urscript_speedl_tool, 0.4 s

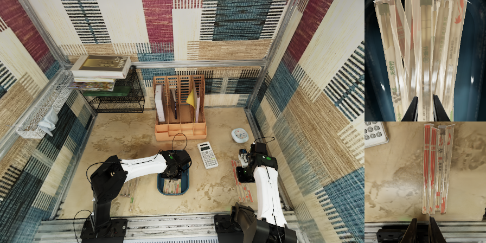R 283 788 291, -1 99 15, 100 0 3, 18. L -60 883 341, 1 99 16, 100 0 -7, 18. Camera 915, -1 77 63, 100 1 0

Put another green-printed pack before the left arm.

speedl(in_tool([0.000, 0.000, 0.000, 0.00, 0.00, 0.00]), a=5) # right
rq_move(206) # right
speedl(in_tool([0.001, 0.000, 0.001, 0.00, 0.00, 0.00]), a=5) # left
rq_move(205) # left
